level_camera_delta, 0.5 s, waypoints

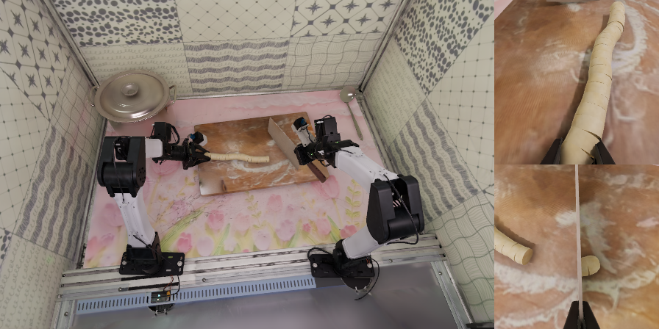R 199 838 554, -36 79 50, 86 7 51, 3. L -137 910 575, 85 48 21, 25 -1 -97, 26. Camera 944, 2 86 51, 100 -2 0

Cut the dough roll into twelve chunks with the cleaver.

R540496527504528495497 L500500500500500500499
